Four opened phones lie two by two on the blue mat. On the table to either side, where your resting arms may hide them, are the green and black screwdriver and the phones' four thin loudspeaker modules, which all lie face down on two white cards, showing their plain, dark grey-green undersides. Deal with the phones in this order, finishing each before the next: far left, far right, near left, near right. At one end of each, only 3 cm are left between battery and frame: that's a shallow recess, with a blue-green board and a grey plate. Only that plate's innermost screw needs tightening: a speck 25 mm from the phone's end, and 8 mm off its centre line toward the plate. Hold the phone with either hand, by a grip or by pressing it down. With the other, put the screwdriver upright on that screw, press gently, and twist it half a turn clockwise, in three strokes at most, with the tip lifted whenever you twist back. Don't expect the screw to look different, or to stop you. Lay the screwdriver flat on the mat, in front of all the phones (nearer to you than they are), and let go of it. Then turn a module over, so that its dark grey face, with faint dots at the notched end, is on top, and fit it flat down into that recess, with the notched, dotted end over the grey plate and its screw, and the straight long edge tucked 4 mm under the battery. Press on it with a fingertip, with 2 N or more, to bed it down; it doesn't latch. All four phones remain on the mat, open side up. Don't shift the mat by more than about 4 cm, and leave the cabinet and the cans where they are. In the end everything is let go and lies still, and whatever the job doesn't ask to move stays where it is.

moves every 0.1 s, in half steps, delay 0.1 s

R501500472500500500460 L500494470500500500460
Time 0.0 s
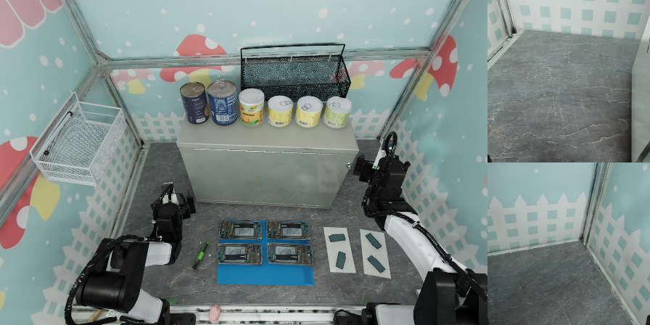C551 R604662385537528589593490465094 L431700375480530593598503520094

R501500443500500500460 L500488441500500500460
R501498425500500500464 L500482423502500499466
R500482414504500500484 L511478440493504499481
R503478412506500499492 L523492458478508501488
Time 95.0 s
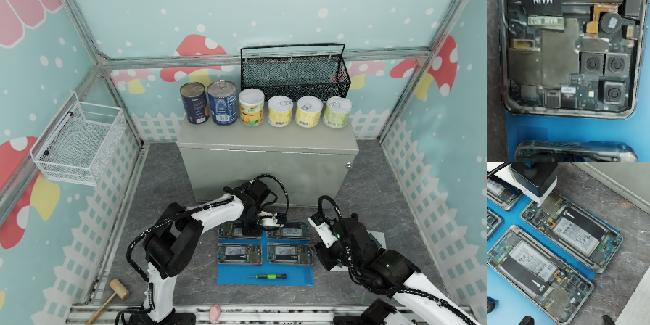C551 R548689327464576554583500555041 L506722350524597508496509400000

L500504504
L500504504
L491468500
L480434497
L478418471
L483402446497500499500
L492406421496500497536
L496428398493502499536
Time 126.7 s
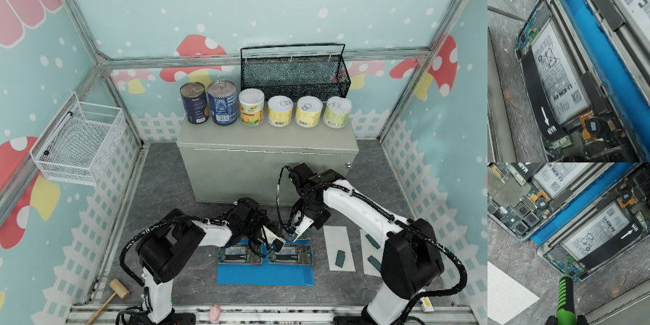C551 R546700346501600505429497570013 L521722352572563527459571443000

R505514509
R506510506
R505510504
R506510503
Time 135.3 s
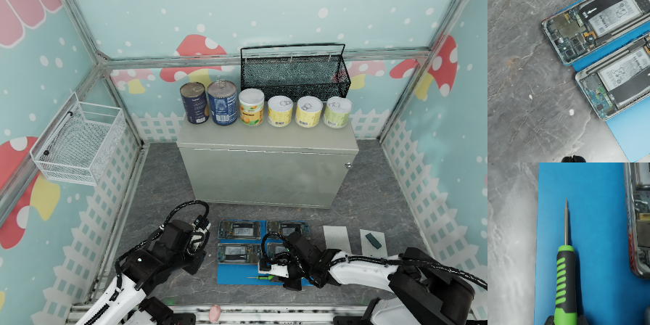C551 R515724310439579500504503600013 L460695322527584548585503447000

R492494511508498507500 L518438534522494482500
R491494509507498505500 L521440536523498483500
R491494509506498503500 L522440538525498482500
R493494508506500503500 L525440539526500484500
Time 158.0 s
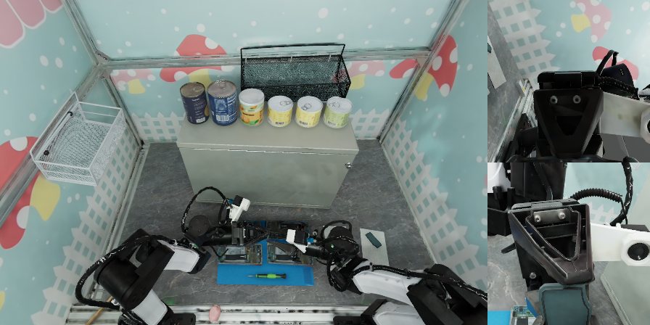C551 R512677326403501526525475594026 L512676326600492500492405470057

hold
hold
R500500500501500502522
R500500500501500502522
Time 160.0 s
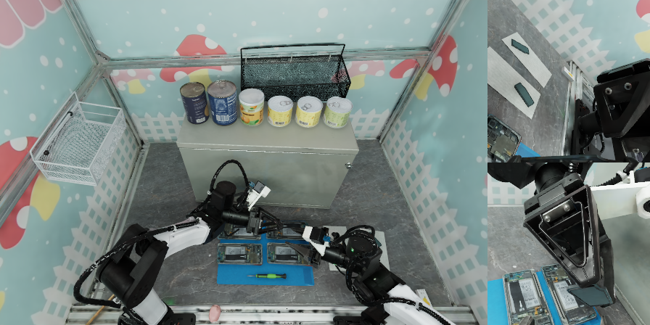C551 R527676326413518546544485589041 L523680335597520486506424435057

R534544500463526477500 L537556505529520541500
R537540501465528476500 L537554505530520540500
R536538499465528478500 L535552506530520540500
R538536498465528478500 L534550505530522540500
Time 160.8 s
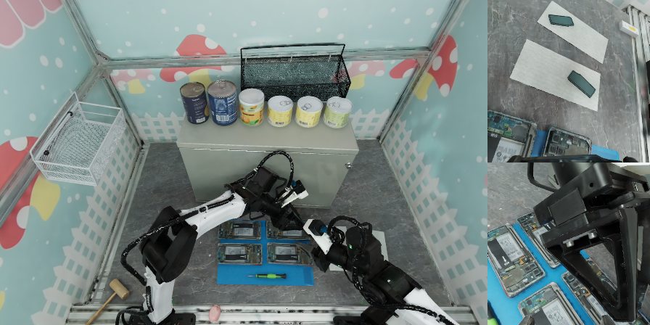C551 R536682327433547557563496577041 L541691343581557484511459409057

R540530499469530480500 L524544508531518542500
R541532496468530478500 L519546506531518542500
R530528493475522484500 L502538499518512534500
R530522493478520484500 L494542497517512532500
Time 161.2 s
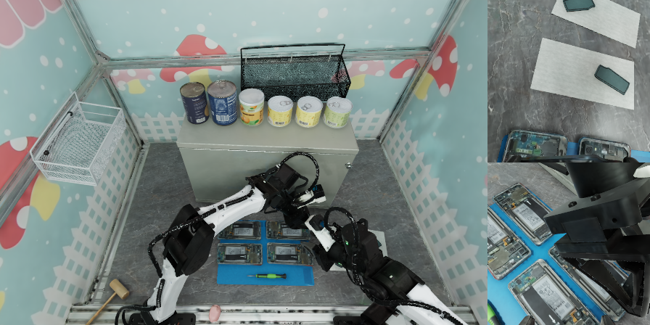C551 R541685328445560559573499568041 L549696346569571490507479402057

R528520494479520486500 L486542496516510530500
R527516495480518488500 L492538497517510527500
R522514495483516489500 L492534493515510524500
R520514494486512491500 L489528492511508521500
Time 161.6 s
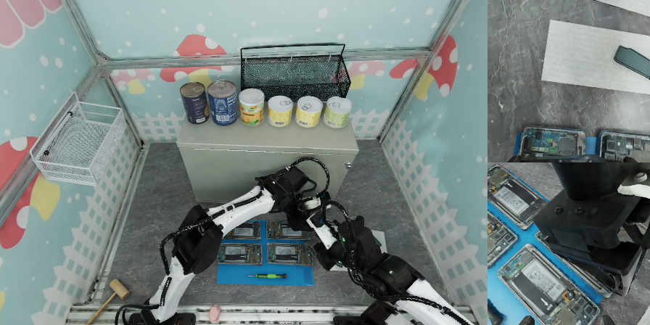C551 R544686328455568558579500562041 L549702347560580495503491400057

R517512493486512491500 L487524493508508519500
R515510494487510493500 L487522493507506517500
R515508494487510493500 L489522492507506517500
R514510493489510492500 L490524489507506517500
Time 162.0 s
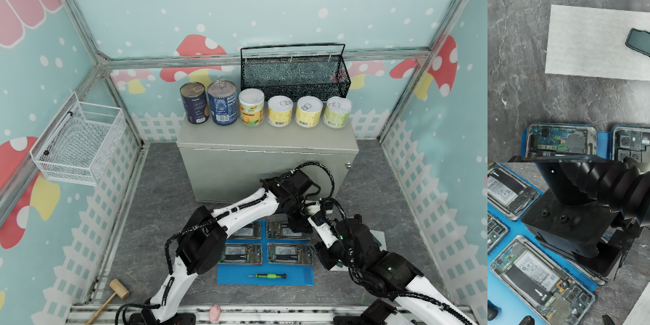C551 R546688328460572557582500558041 L549705347554584499499499400057

R512508493490508494500 L490520489503504514500
R509506495494506497500 L490512489498502510500
R506504494495504498500 L489506492497500508500
R504504495 L489502492495500507500
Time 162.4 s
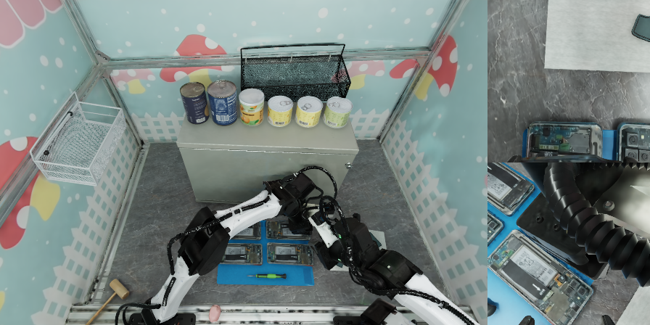C551 R547688328463574556583500556041 L549708347551586501497503400057

R504504495 L490502489494500506500
R504504495 L490502489494500506500
R503502496 L493502490494500506500
L494502492
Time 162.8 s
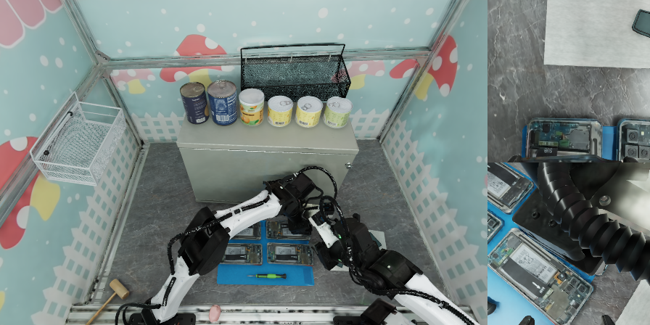C551 R548689327463575555583500555041 L548708347549587501497503400057

L497500495
L497502495
hold
hold
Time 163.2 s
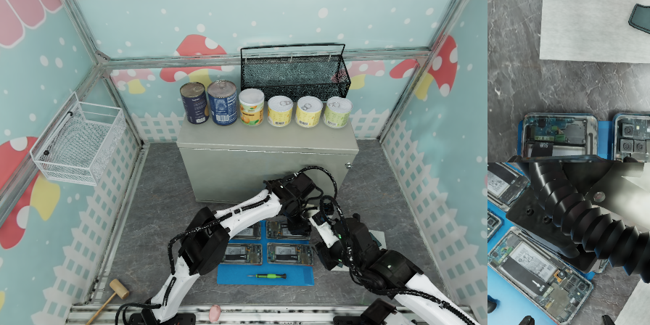C551 R548689327464575555584501555041 L547708346548588500497502400057

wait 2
L517520507
L527534513
L530540514
L523536517499500494500
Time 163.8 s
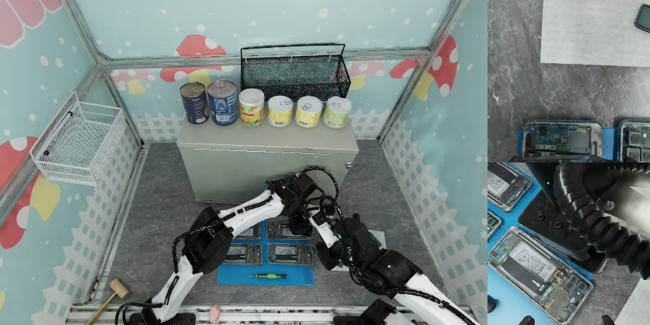C551 R548689327464575555584501555041 L549711347547588499496501400057

L520522521502498490500
L520510525504498486500
L518508522502500487500
L511512517500500491500
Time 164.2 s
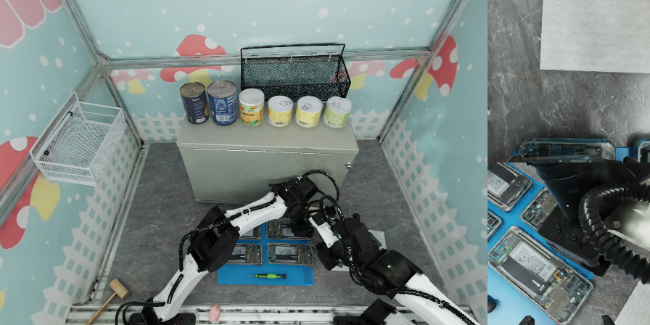C551 R548689327464575555584501555041 L552716348548588499496501400057

L503518514499500494500
L500516513
L498514513
L495516507499500498500
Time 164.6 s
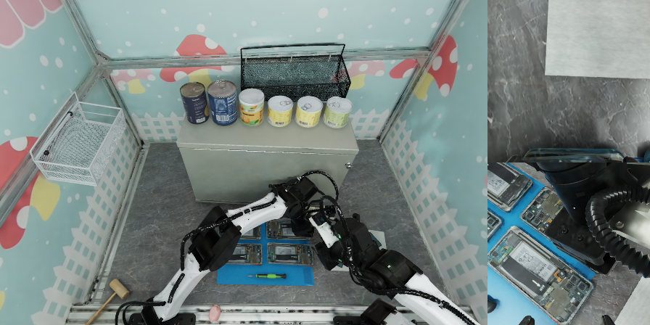C551 R548689327464575555584501555041 L553718350549587499496501400057

L493518504
L493516504
L493514504
L493514504
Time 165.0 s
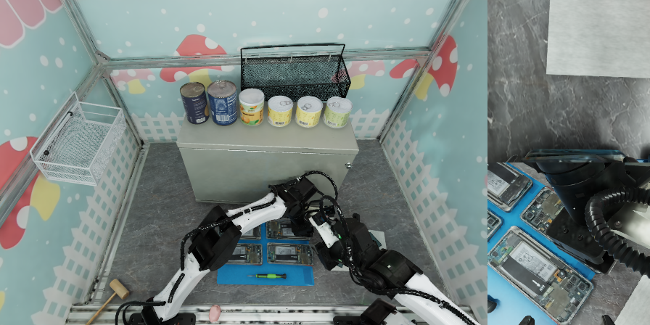C551 R548689327464575555584501555041 L552719350549587499496501400057

L494512506
L494510506
L496508505
L499502503
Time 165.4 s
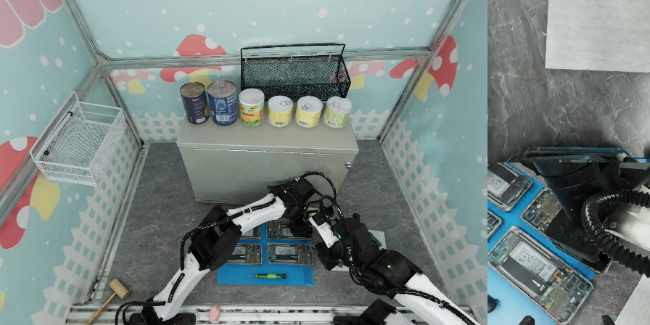C551 R548689327464575555584501555041 L551720350549587499497501400057

hold
hold
hold
hold
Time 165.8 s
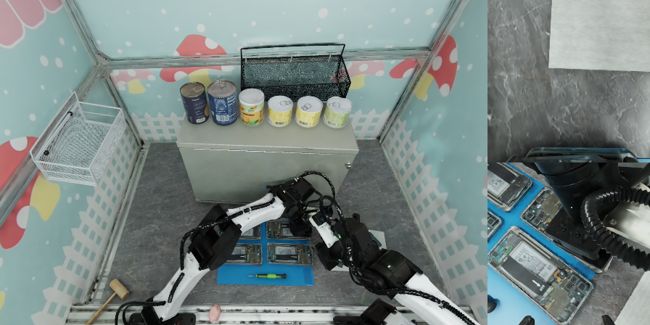C551 R548689327464575555584501555041 L551720350550587499496501400057

hold
L499502498501500502500
L498504496
L495506498500500504500
L490504503
L490502503501498506500
L488502502501498506500
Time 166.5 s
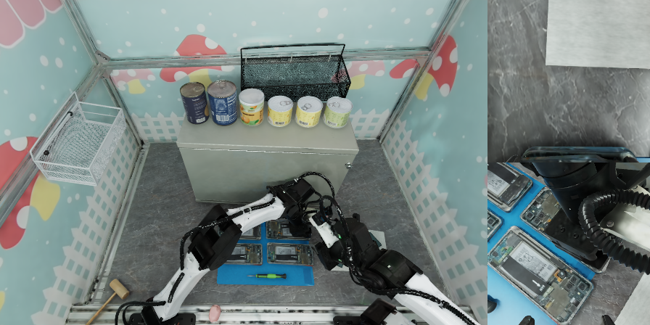C551 R548689327464575555584501555041 L551721350550587499496501400057

L488502502502498508500
L486504503502498508500
L487504500502498508500
L488502502502498508500
L488502502502498508500
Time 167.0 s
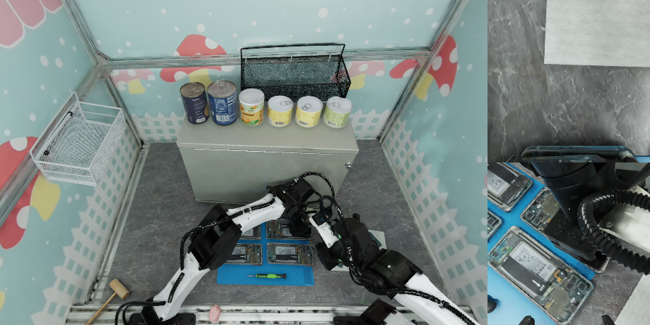C551 R548689327464575555584501555041 L551721350549587498496500400057

L488502504502498508500
L488502504501498506500
L491500505503498505500
L493498504
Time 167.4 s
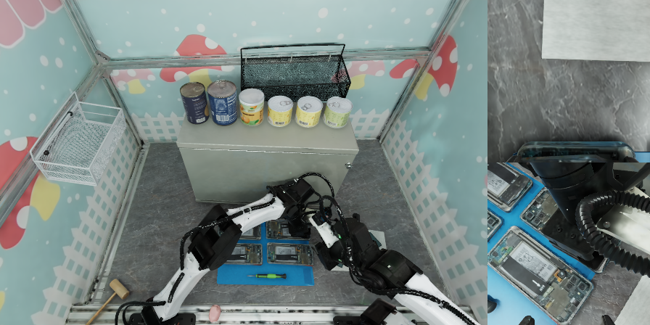C551 R548689327464575555584501555041 L550722350548588498496500400057

L495498503
L497498504
L499496503
L499496503
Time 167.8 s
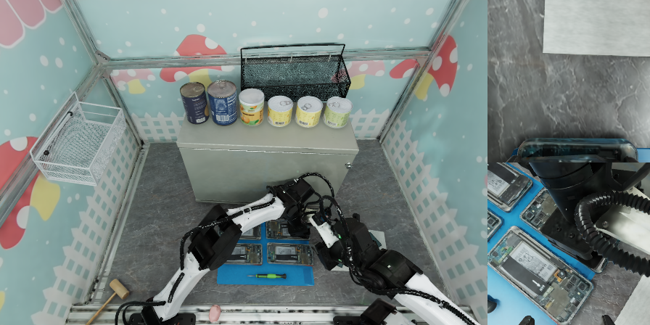C551 R548689327464575555584501555041 L549722350547588499496501400057

L501496502
L501496502
L501496502
L501496502
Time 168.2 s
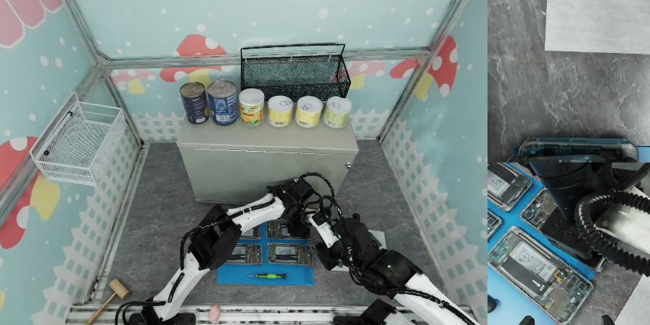C551 R548689327464575555584501555041 L549722350546589499496501400057

L503496501
L502496499
L502496499
L503496501
L503496501
L503496501
L502498499
L502496499
L504496498
L502498499
L503498501499500498514
L503498501499500498508
L502496499
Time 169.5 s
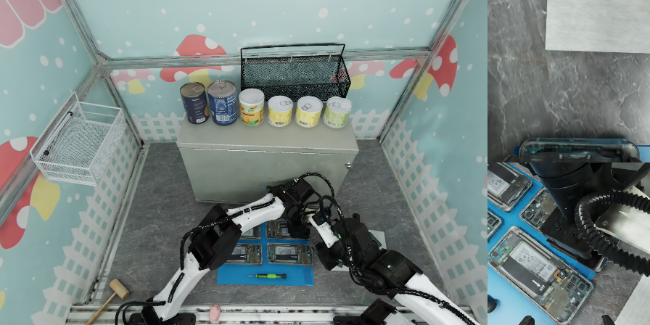C551 R548689327464575555584501555041 L549722350546589499496501400065

L502498499
L504498498
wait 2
L504472498
L505446497
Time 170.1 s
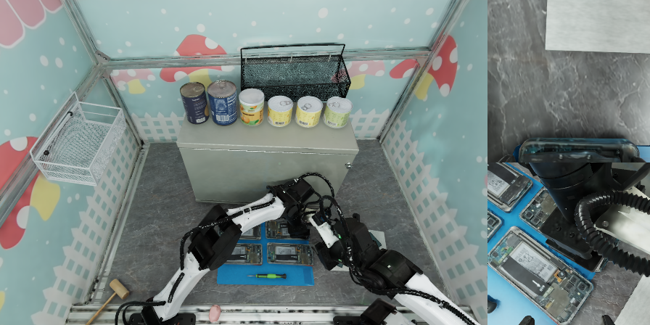C551 R548689327464575555584501555041 L549722350546589499496501400066

L461424498499500512460
L411414499499500528460
L410434496498500526460
L428452502501498520474
